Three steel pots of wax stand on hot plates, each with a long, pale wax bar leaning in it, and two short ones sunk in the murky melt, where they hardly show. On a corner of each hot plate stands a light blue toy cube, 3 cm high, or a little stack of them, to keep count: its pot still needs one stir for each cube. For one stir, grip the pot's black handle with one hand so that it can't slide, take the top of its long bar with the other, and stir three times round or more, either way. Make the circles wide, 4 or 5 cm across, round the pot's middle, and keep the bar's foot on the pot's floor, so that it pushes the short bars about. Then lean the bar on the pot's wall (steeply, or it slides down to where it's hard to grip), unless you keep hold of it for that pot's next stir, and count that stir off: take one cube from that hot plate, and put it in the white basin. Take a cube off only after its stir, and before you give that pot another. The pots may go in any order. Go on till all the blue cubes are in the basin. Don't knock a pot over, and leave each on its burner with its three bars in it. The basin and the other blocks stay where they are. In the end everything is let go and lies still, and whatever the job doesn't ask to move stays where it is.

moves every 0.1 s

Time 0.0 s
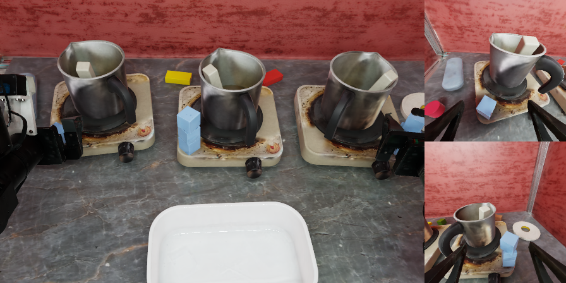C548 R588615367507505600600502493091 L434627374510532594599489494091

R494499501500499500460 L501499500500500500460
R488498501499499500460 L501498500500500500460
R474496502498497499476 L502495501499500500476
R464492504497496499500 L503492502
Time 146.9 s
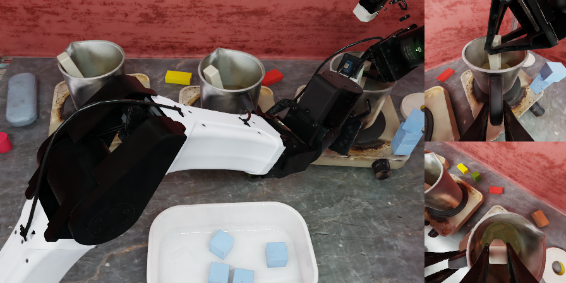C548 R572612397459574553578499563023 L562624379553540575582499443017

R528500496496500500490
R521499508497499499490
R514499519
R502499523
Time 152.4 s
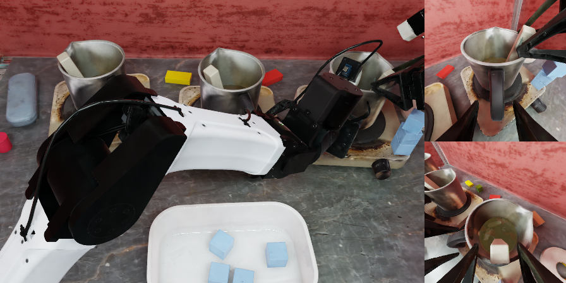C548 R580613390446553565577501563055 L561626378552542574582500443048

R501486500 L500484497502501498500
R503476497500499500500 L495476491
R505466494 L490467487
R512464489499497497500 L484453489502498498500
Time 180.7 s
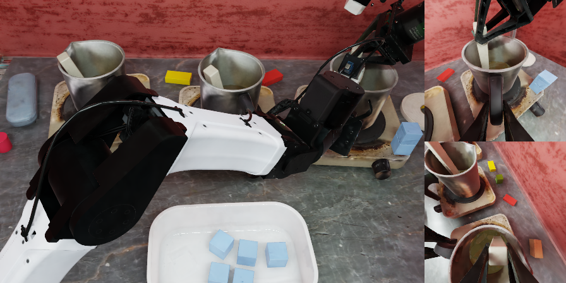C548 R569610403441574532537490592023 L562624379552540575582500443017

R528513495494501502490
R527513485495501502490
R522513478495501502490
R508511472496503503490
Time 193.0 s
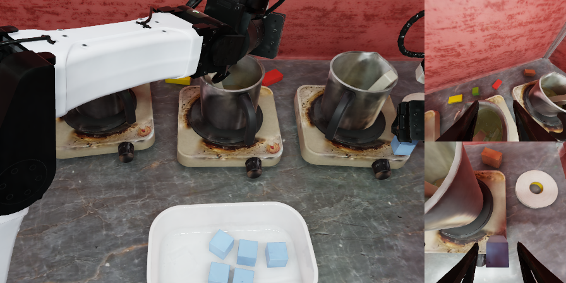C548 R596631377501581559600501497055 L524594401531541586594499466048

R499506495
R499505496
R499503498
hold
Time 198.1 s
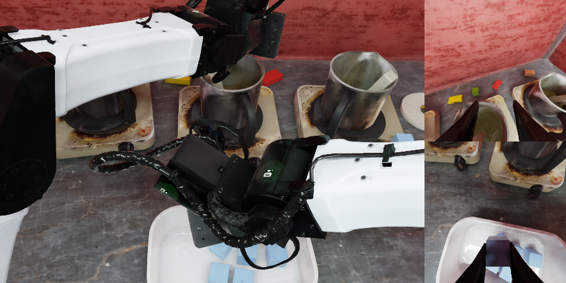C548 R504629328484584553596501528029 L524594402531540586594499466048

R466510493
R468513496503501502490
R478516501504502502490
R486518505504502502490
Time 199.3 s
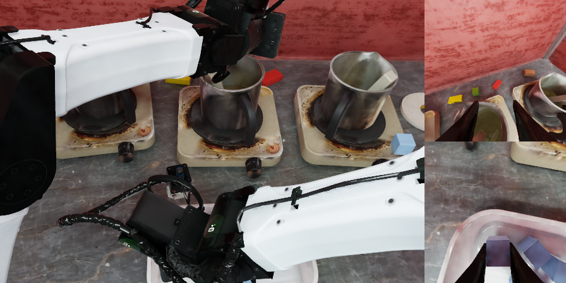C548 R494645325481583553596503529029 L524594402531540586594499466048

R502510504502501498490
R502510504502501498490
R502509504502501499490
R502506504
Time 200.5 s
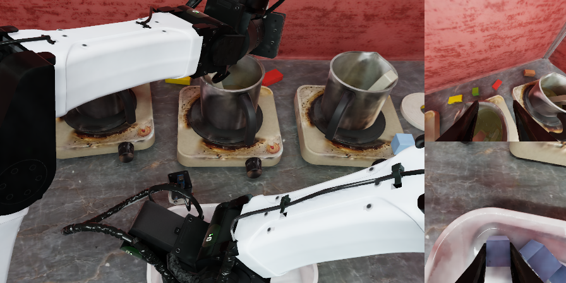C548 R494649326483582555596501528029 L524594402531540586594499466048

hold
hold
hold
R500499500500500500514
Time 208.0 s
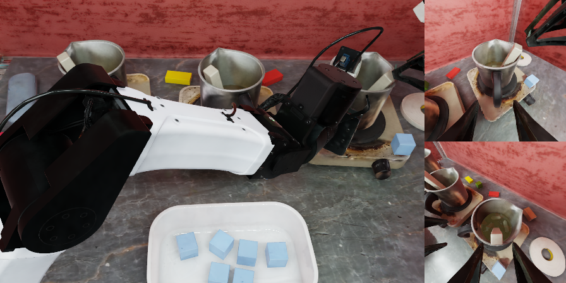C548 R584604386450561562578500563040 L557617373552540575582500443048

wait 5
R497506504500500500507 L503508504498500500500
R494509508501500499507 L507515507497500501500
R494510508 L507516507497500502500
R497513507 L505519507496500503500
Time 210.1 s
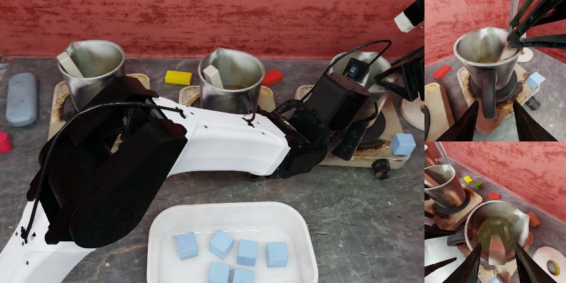C548 R581610391449558563576496565047 L563626376552544573581500441048

R502510497497503500500 L496506503497499501500
R502509497497502500500 L496506503
R501506499 L497505502
L498504501
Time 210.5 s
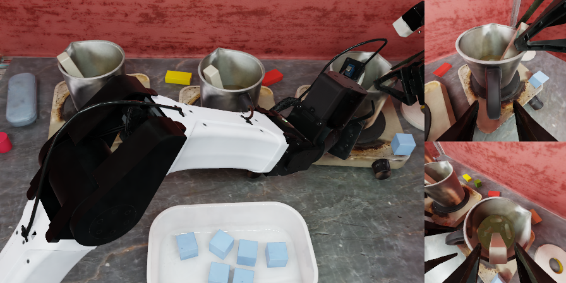C548 R581612390450560563577497564047 L562627377552546572582499442048

hold
hold
hold
hold
hold
L501498499
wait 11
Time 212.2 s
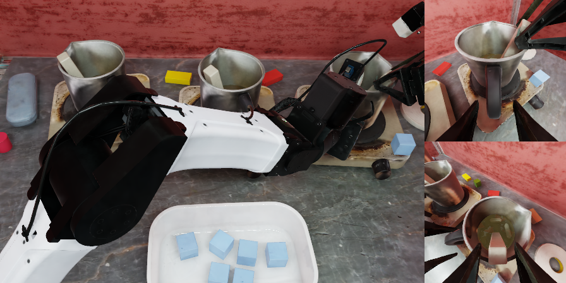C548 R581612390450560563577498564047 L562627377551547572582499442048

R500499500500500500460 L500499501501499500460
R500499500500500500460 L499499501501499500460
R500499500500500500472 L499499501500499500471
R500499500500500500478 L500499501500500500484
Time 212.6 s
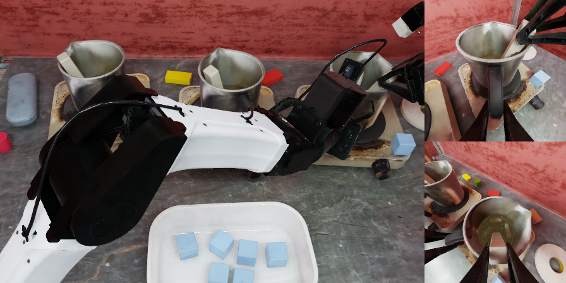C548 R581612390450560563577498564023 L562627377551547572582499443017

R500499500500500500478 L500499500500500500484
R500499500500500500478 L500499500500500500484
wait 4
R500499503498499498490
R499499507495498495490
R498498514491495491490
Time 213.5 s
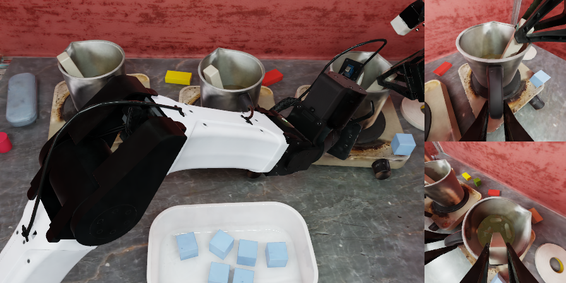C548 R581612392451563560577499564023 L562627377551547572582499443017

R497498519488492487490
R494499524486490485490
R492502524485488485490
R485507515487486488490
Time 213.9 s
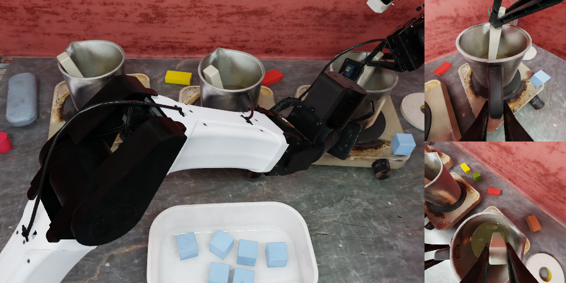C548 R576610403453575547569498572023 L562627377551547572582499443017

R484509509492485489490
R484508496497486492490
R481503488500485495490
R481502479501486497490
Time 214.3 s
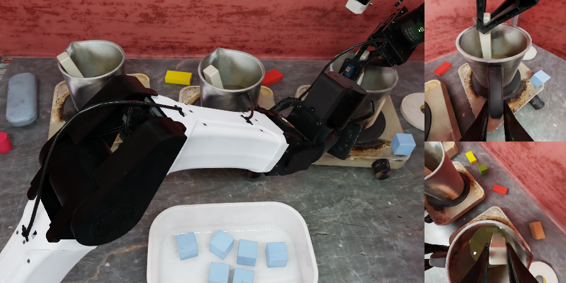C548 R572612404454580539559495580023 L562627377551547572582499443017

R481503471500486498490
R487503464499488499490
R495502461498490501490
R507502465497493502490
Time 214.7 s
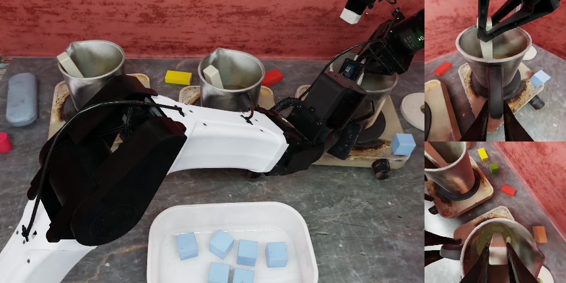C548 R569612398452580537550490586023 L562627377551547572582499443017

R517501471496496502490
R524500483496498502490
R528500490496499501490
R524500502497499500490
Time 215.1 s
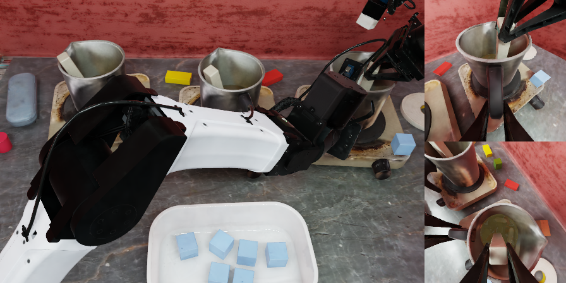C548 R576612394450580534549494587023 L562627377551547572582499443017

R517500515
R503500521
R494500521
R486500516
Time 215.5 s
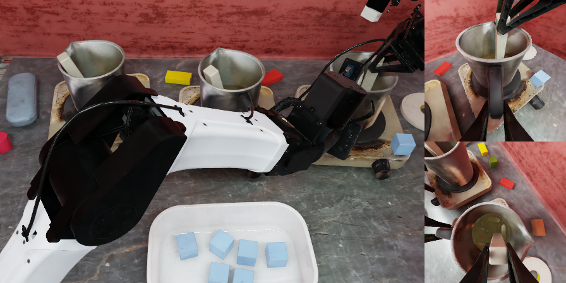C548 R577612400450581532549496587023 L562627377551547572582499443017

R479500516
R476501506
R475501499
R482502487
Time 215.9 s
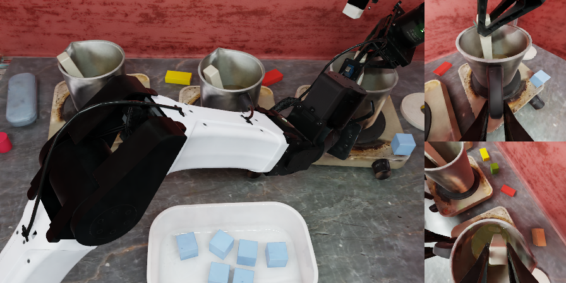C548 R571612402450580533547493588023 L562627377551547572582499443017

R486502477
R495502472
R502501469497502501490
R513501474496504501490
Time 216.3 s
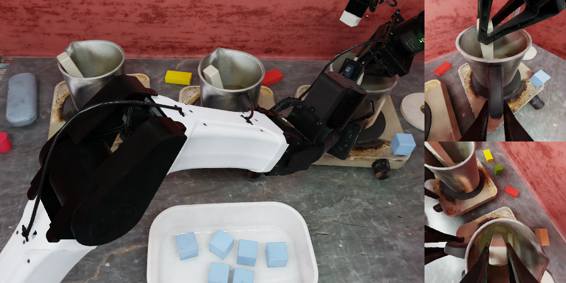C548 R569612396450579535547491588023 L562627377551547572582499443017

R522501478495506501490
R528500489495509501490
R531500497495511501490
R526499507495512500490
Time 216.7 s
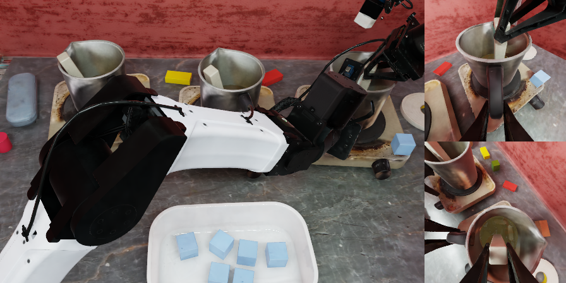C548 R575612395451579536553494585023 L562627377551547572582499443017

R520499517496513500490
R508500526497513501490
R498501526497514501490
R488500521497514501490
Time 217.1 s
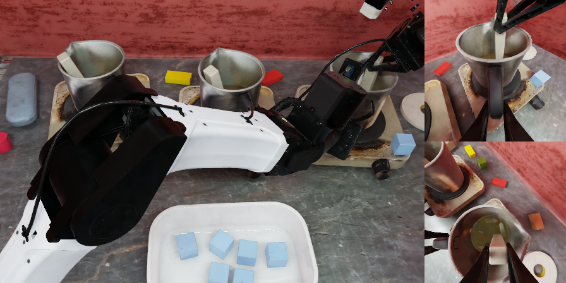C548 R577612401456581538563498578023 L562627377551547572582499443017

R479501517498514501490
R476501509500513501490
R478502501500513501490
R487502487499513501490
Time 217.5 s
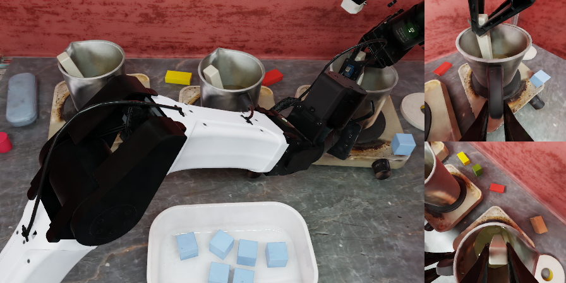C548 R570612403461581543571497571023 L562627377551547572582499443017

R490502478498511501490
R497503472497508501490
R506502470497507501490
R517502474497505501490
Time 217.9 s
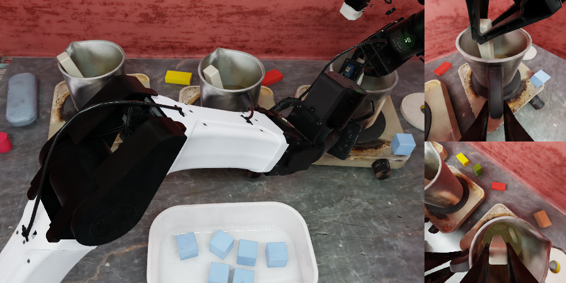C548 R568612397463581546575497566023 L562627377551547572582499443017

R525501480497504501490
R530501492497503500490
R532500499497502500490
R524500510
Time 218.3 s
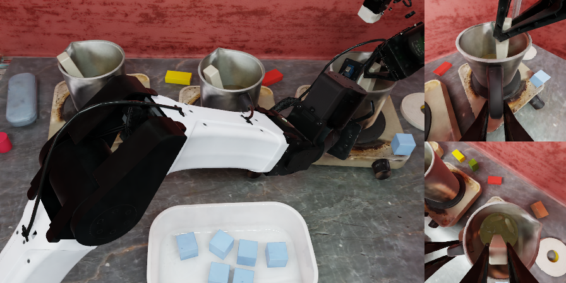C548 R576612396464582545578500563023 L562627377551547572582499443017

R516499521
R502499525
R493500524
R484500516
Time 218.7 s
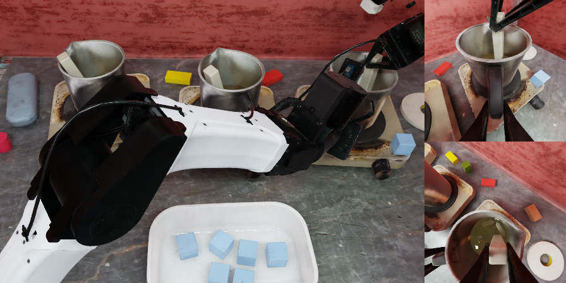C548 R577612403464582544578500563023 L562627377551547572582499443017

R477500512
R475501501
R475502494
R484502485
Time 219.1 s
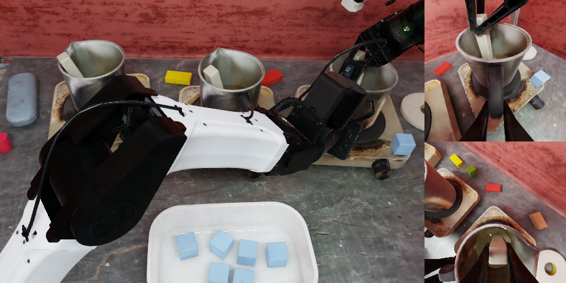C548 R570612404464582545576498564023 L562627377551547572582499443017

R490502474
R498502469
R507502468
R516501477
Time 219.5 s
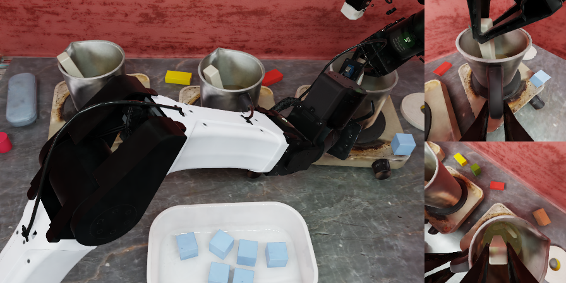C548 R569612397464581546577498564023 L562627377551547572582499443017

R522501486498500501490
R525501490503500504490
R524500491508500507490
R519500489512499508490
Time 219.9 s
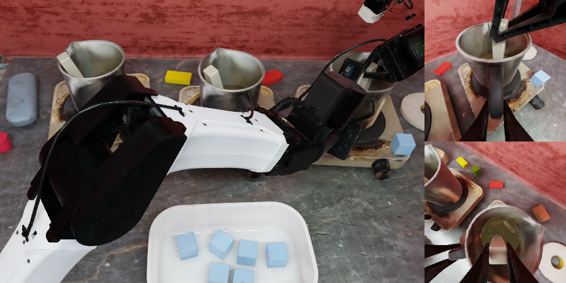C548 R574612395458577549577502564023 L562627377551547572582499443017

R516500489512499507490
R514500490511500505490
R513501491510500504490
R512501494508501502490
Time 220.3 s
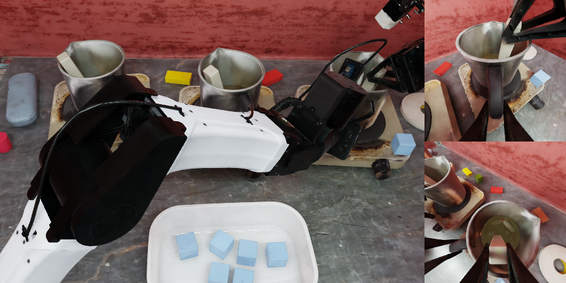C548 R577612392452568555576502564023 L562627377551547572582499443017

R512502494508501503490
R512502494508501503490
R512502494508501503490
R511502496506502501490
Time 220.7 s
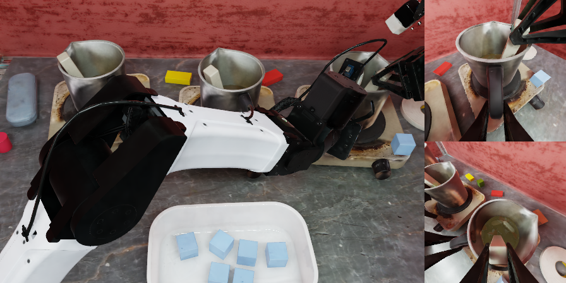C548 R578612391448561559576502565023 L562627377551547572582499443017

R509502498504502500490
R508502499502502499490
R507502498
R507502498
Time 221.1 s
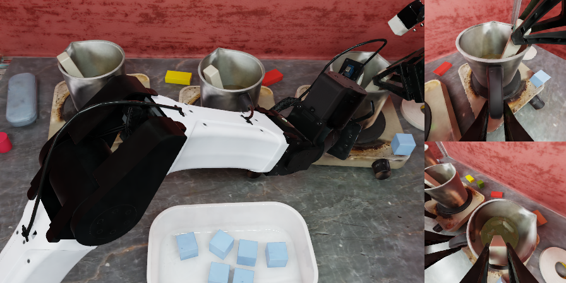C548 R579612391447560560576501565023 L562627377551547572582499443017

R507502498
R506502498
R506502498
R505501499
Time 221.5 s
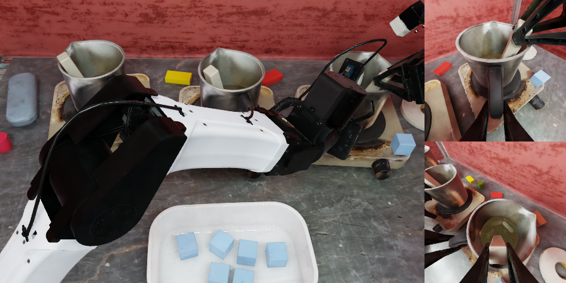C548 R579612390447559561576501565023 L562627377551547572582499443017

R504501499
R504501499
R503501499
R502501499
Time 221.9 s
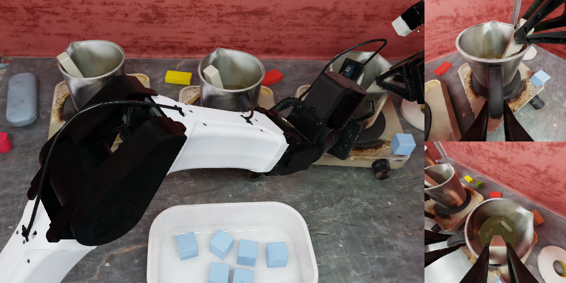C548 R580612390448559562577500564023 L562627377551547572582499443017

hold
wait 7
R499501499500500500534 L500500500500500500532
R499501499500500500534 L500500500500500500532
R499500499500500500527 L500500500500500500525
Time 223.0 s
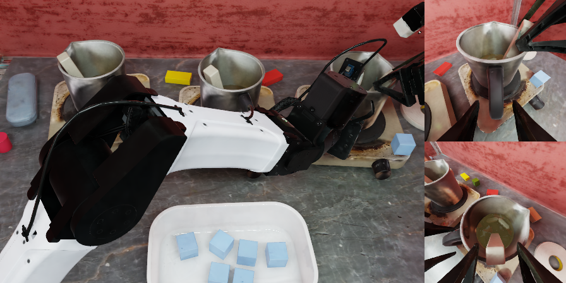C548 R582613391451561563578498562055 L562627377551547572582499443047

R494499499
R494499499
R494499499
R495499499
R497493498 L498497498
R498488497 L497494497
R500477494500500502500 L494486493
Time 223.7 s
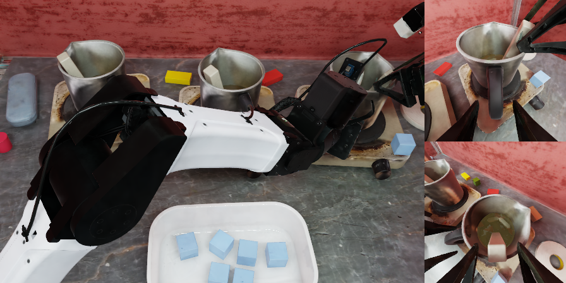C548 R582613389451562561578500563055 L562627377551546572582499443047

R501466493500501501500 L490477489
R506465492501504500500 L485473488
R510465492503507499500 L483474487499498502500
R515479488503513498500 L477480494498496503500
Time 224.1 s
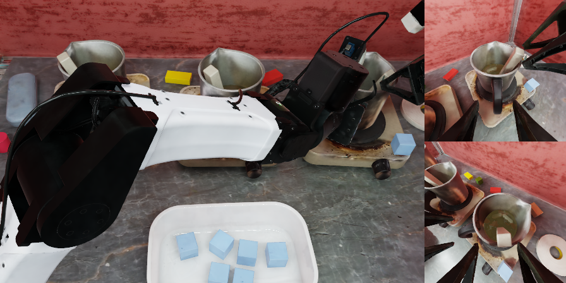C548 R582608384453564560580502560055 L559614376552542574582497443047

R518493484501517499500 L471487500497495504500
R518507483498521499500 L465494509497493505500
R520508489498523499500 L461496516496492506500
R518502498501520498500 L463499520497492505500
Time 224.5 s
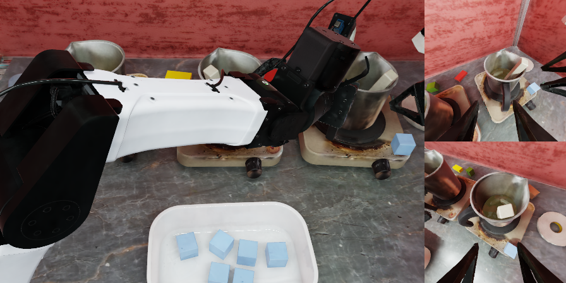C548 R586613375464570562589506545055 L552607378549542577585497448047

R517500501503520497500 L462499522496491505500
R517500502503521497500 L463498522497492505500
R515500502504520497500 L467497519497493505500
R514501502503520497500 L466493522497492504500
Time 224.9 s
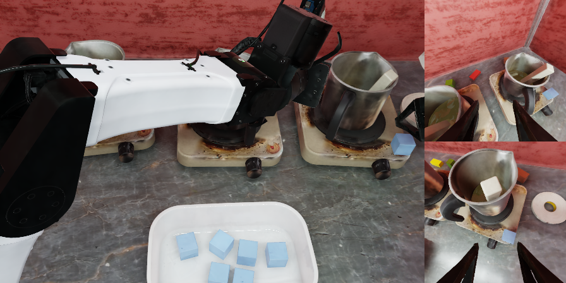C548 R590619370478575562596505528055 L542605386541545580589498455047

R515502503504521497500 L466489524498492503500
R514501504504520497500 L469487522499493502500
R514503506504519497500 L471486521499494501500
R513501509505517497500 L475488517499495502500
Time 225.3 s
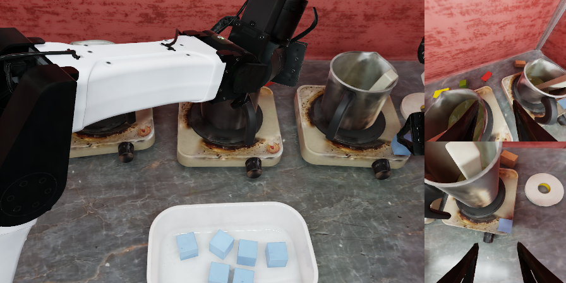C548 R593626367490579561599503512055 L532602394535545582592498462047

R513500511506516498500 L479490514499496502500
R511498512507514498500 L483492511498497502500
R509493514508510498500 L488496506498498502500
R507493517508508498500 L490496505
